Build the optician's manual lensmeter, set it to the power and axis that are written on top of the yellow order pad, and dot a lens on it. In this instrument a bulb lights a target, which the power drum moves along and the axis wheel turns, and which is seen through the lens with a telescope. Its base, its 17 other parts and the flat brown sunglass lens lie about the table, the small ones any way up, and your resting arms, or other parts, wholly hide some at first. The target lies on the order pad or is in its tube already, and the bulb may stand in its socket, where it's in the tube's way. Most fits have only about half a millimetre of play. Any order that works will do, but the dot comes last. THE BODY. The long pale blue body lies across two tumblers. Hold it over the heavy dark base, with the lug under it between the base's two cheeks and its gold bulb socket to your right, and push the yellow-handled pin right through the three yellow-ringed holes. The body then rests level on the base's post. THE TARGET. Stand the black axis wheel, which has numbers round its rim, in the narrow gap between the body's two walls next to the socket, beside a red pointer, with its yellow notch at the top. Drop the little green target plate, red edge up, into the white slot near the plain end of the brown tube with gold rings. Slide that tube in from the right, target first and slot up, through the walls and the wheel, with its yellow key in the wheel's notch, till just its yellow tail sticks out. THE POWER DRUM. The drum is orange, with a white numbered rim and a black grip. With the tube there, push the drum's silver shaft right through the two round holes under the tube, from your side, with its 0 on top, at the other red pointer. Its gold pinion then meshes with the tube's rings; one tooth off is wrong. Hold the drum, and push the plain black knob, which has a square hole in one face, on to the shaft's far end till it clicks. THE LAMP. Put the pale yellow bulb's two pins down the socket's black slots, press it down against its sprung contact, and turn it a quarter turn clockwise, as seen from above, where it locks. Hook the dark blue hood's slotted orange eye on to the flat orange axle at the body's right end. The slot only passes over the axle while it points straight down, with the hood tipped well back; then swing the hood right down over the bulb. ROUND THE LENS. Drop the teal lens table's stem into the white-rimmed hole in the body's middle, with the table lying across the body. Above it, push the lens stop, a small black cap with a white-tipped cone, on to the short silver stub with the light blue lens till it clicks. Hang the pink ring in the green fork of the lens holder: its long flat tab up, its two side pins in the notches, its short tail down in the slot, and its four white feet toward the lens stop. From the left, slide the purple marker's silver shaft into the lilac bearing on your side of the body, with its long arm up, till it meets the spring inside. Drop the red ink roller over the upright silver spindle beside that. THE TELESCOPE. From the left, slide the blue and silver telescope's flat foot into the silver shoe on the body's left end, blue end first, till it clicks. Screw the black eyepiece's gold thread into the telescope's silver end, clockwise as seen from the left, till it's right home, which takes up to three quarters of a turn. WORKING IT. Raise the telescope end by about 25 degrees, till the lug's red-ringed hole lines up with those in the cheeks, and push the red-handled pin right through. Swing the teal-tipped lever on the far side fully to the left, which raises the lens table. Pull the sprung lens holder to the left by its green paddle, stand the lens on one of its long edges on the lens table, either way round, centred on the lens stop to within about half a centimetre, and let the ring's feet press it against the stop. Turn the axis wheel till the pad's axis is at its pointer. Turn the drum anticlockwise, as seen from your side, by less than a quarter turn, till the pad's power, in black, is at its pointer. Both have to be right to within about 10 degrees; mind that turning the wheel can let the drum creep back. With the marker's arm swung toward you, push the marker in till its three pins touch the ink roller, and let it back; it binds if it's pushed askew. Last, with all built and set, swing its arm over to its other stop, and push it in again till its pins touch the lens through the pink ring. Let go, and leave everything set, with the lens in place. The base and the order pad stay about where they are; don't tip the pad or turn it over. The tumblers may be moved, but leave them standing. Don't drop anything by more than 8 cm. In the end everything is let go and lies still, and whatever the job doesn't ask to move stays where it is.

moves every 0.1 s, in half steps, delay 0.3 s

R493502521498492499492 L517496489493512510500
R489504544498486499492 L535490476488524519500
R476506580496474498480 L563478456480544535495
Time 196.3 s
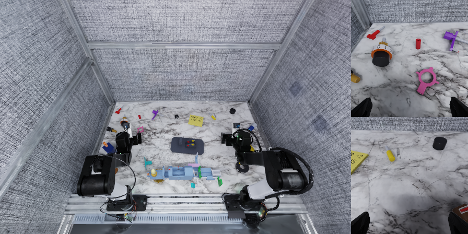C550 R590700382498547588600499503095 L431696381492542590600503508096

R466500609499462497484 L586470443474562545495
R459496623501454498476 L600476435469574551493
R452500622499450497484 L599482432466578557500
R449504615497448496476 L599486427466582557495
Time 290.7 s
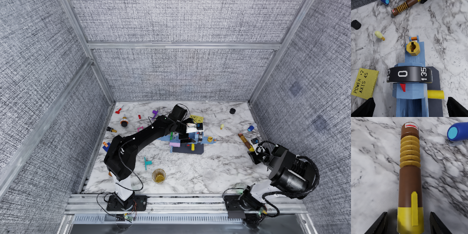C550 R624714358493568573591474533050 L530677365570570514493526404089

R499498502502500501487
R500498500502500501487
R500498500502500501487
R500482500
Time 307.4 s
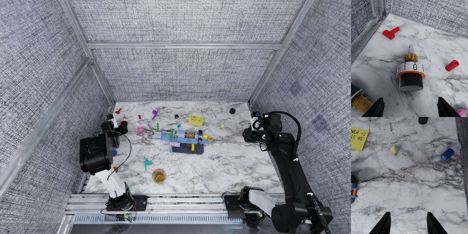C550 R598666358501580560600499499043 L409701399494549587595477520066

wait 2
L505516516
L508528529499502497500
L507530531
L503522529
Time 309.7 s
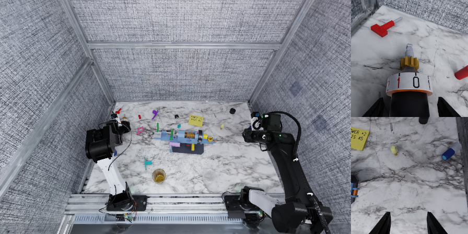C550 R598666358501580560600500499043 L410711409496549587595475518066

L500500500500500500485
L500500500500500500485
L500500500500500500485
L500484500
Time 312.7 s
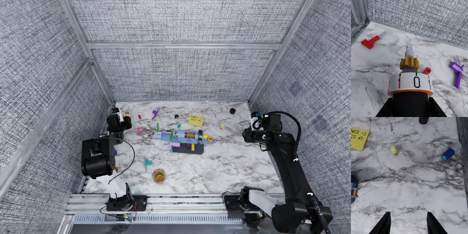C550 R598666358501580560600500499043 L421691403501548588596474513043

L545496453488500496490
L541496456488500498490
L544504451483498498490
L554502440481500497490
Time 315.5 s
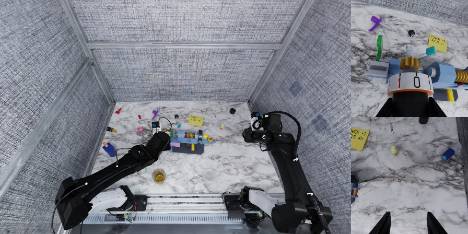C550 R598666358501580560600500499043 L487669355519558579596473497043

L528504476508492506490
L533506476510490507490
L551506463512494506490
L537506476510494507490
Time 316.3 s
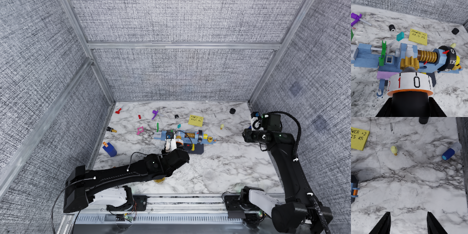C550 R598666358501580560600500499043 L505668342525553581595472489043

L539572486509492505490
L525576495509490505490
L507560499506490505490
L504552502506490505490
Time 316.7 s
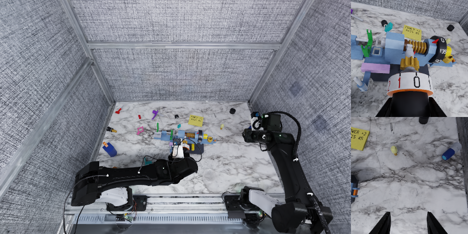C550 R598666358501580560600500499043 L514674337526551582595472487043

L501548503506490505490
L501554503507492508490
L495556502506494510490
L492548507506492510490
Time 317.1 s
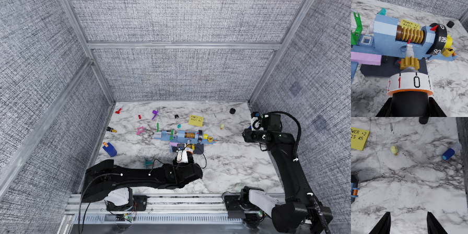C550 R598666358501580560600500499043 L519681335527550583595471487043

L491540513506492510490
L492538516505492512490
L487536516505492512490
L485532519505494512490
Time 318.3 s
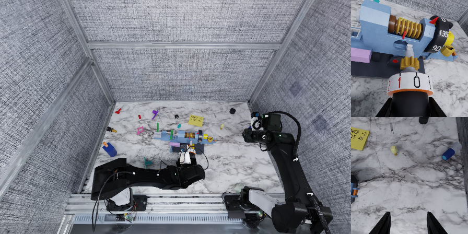C550 R598666358501580560600500499043 L523687337527547584594467488043

L487514504502496510490
L489502503503496506490
L492502503
L493502501
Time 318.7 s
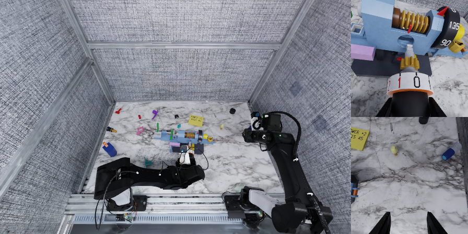C550 R598666358501580560600500499043 L521690338524549584595472489043

L496504500
hold
hold
hold
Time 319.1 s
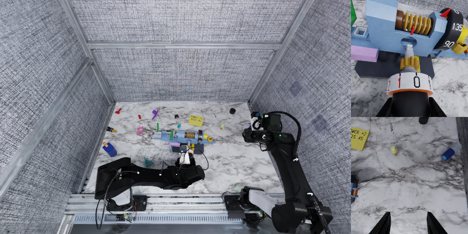C550 R598666358501580560600500499043 L520691338522548585596474490043

hold
hold
L503498506497502501490
L503496515494502503490
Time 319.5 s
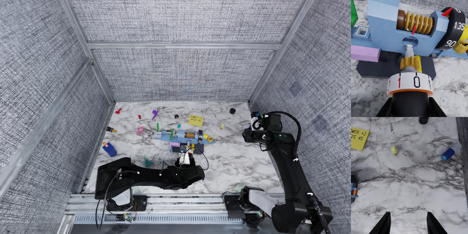C550 R598666358501580560600500499043 L520691338521548585596475490043

L504496522491504504490
L511494526489504503490
L517492515490506502490
L515494515490506502490
L514496512488508501490
L515496515488506501490
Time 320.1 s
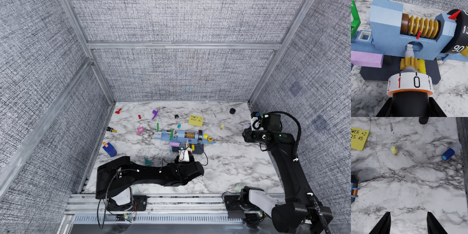C550 R598666358501580560600500499043 L519691342519551584597478491043

L515494515488506501490
L515496515490506502490
L512496515490506502490
L512496511491506500490
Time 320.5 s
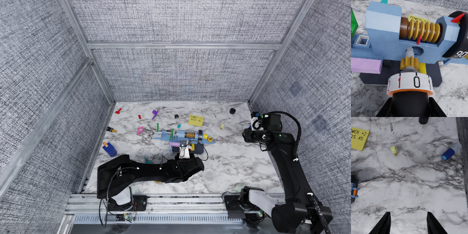C550 R598666358501580560600500499043 L519690345518554582598480491043

L512496504492506498490
L512496499494504499490
L512496499495504497490
L512496499495504497490
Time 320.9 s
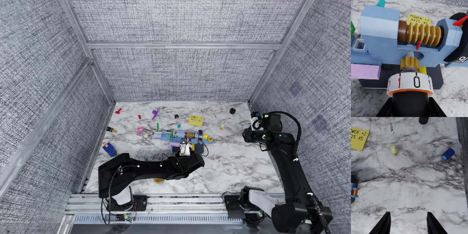C550 R598666358501580560600500499043 L519690347518556581598482491043

L512496499496504495490
L511496501496502495490
L509496500
L507494499
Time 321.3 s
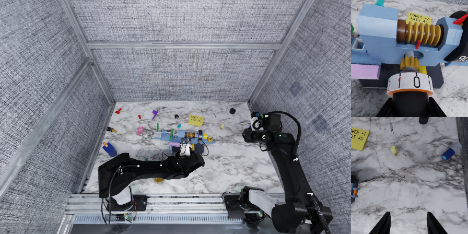C550 R598666358501580560600500499043 L519690347518557580598482491043

L504496500
hold
hold
hold
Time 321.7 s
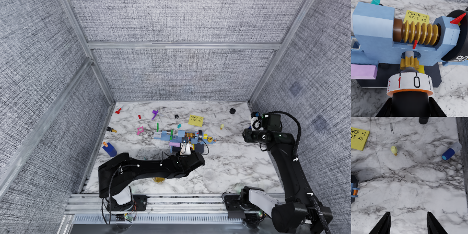C550 R598666358501580560600500499043 L520690347519559579598482490043

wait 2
L503496504
L503496508
L503496508
L502498510
L503498508
L502496505
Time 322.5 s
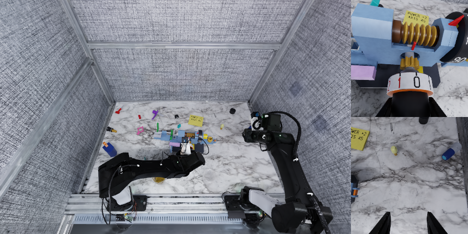C550 R598666358501580560600500499043 L521690347520558579598481490043

L503494504504502502490
L504496502506502501490
L504500502511502501490
L503502504513500500490
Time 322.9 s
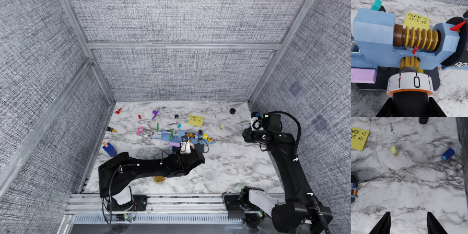C550 R598666358501580560600500499043 L520689348519558579598480491043

L501504507515500501490
L499504511516498499490
L499506511516498499490
L498506512516496499490
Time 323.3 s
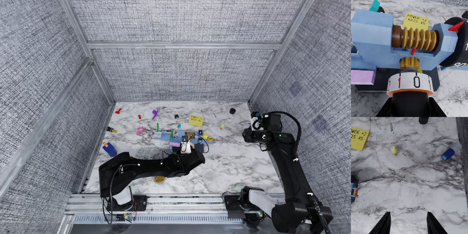C550 R598666358501580560600500499043 L521689349520557580598480490043

L497504510513498500490
L496502507511498501490
L496500503508500502490
L497500501506500501490
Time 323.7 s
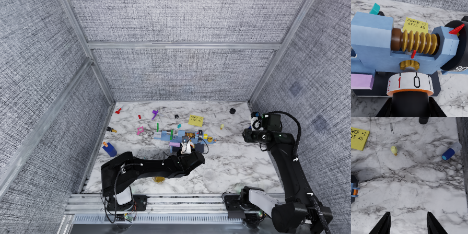C550 R598666358501580560600500499043 L521690350519553583598480490043

L496500500506500501490
L495500502
L495500502
L496500500
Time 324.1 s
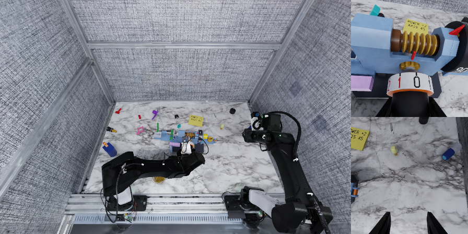C550 R598666358501580560600500499043 L521690351519552583598480490043

hold
hold
hold
hold
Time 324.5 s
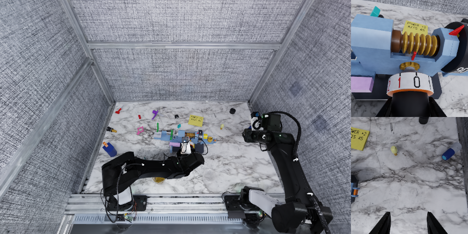C550 R598666358501580560600500499043 L521690351519550584598481489043

L497500505
L500500509
L502500514
L505500516
L506500519
L507500522
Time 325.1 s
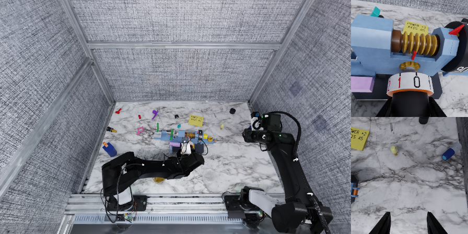C550 R598666358501580560600500499043 L521690351519550584598481489043

L507500517
L507500513
L506500510
L507500508
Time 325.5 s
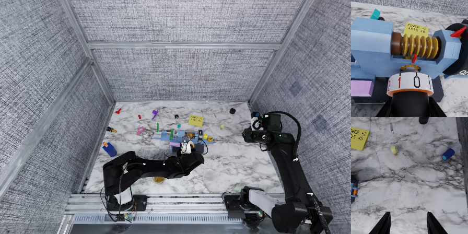C550 R598666358501580560600500499043 L521691352518549585598482489043

L507500508
L509498505
L507498504
L505500498
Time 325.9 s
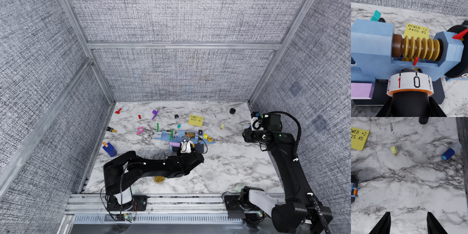C550 R598666358501580560600500499043 L521691353518549585598482490043

L505500498
L504500497
L504500497
L504500497
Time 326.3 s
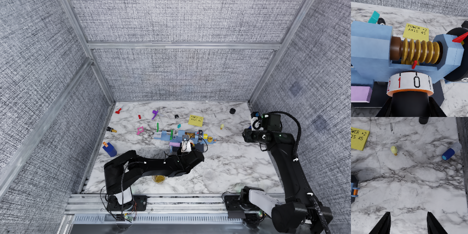C550 R598666358501580560600500499043 L522691354518549585598481490043

L504500497
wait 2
L503500504
L503500508498500499490
L502500513
L502500517
L501500512
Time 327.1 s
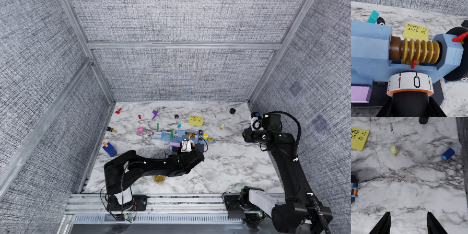C550 R598666358501580560600500499043 L522691354518550585598481490043

L501500507
L503502504
L501502503
L501502503
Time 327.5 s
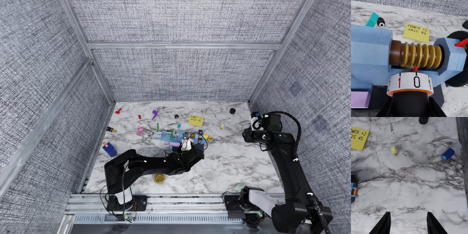C550 R598666358501580560600500499043 L522690356518551584598481490043

hold
hold
hold
hold
hold
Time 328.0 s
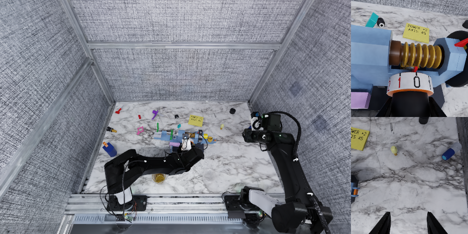C550 R598666358501580560600500499043 L522690356518551584598481490043

hold
L502500501500498500516
L502500501500498500516
L500500500500498500513
L496500500
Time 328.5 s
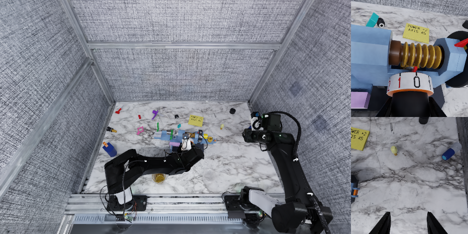C550 R598666358501580560600500499043 L522690356518551584598481490044

L494500499
L494500499
L494500499
L494500499
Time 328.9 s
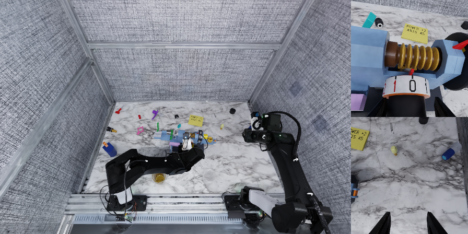C550 R598666358501580560600500499043 L523690357519550584597480490058

R472496497498490499500 L490494484
R445494494498480499500 L488486467502500501500
R405490487495464497500 L484472449
R381486478493454496500 L479458437
R370480473491450495500 L449448446499494506500
R370478473492450494500 L423446462494490512500
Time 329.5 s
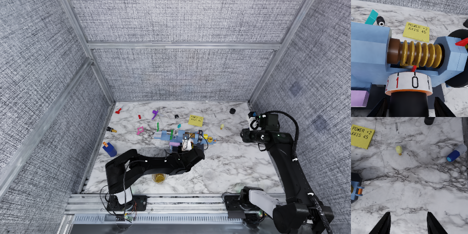C550 R593666358497580559600500506043 L522690355519551584598481490058

R373482472492452494500 L394442483489486521500
R375486471490452493500 L384432498486484522500
R377484472490454493500 L371432505483484525500
R376482474493452492500 L365444504476486528500
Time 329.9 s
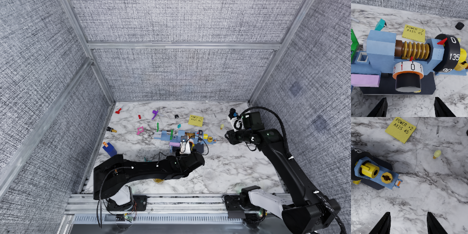C550 R570663355480582554593499537043 L518681347519551584598480490058

R374482473493452492500 L360464497471488530500
R375482471496450491500 L357478493465490532500
R374482473496448491500 L355494492462494530500
R373484470497446489500 L356502490461496527500
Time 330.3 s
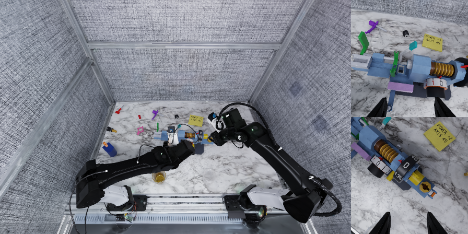C550 R547661352468584543579499562043 L500667350507557582599485502058

R373488467496442491500 L359510489462498521500
R372492465494440490500 L367512487465502515500
R375508462494440490500 L372512490469506508500
R376522460494440490500 L380510492472508506500
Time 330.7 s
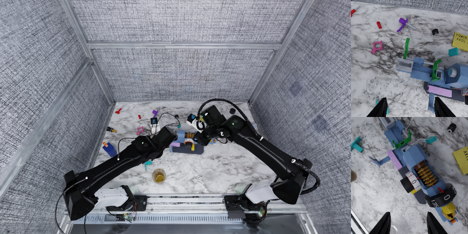C550 R525659350461586533559497581043 L476663353492568573599496515058

R386548459494442490500 L386512494477512501500
R392564461494444490500 L392514495479516501500
R403582465495448493500 L394512501486518497500
R405588471497452496500 L399510504488520496500
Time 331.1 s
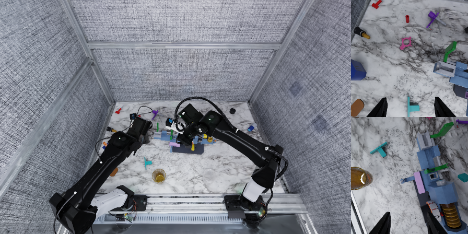C550 R503661347456588519533496594043 L451662354484576563597501524058

R409592475498456499500 L404506511496522495500
R407592479499458502500 L406500521504522497500
R411586481500460504500 L449494525508524497500
R415582481501462507500 L488488528512526499500
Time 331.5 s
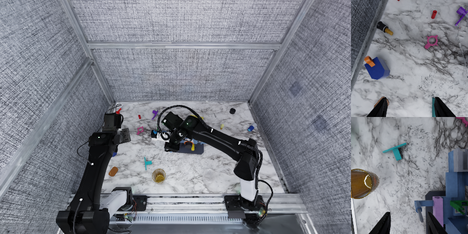C550 R488676343459591506510498599043 L428663353481582555595502530058

R414584480499462506500 L518484525512524499500
R409588480498462508500 L516484522512518499500
R431560482499470506500 L512484520509512500500
R463530481497480505500 L509486518509510500500
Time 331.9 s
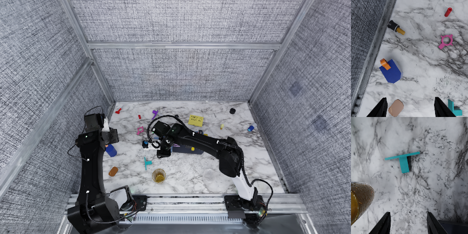C550 R476693341460592498493499600043 L417665353484583553596501527058

R484496483498488504500 L506488514509506500500
R489480487499492506500 L504494509504504500500
R490482488499492506500 L504498505
R494486486498494504500
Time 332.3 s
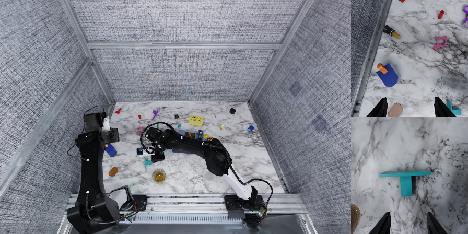C550 R468705340460592493481499598043 L418664355487582556598500522058

R496486487496494503500
R497488489
R499490493
R505498494
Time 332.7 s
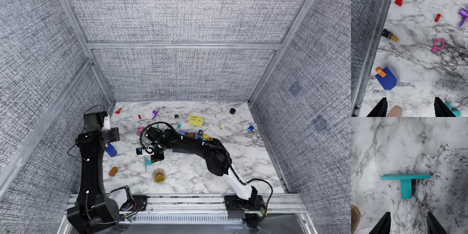C550 R467704340459591492479499598043 L418663356488581558598500520058

R507502495
R506502497
R504500497
hold
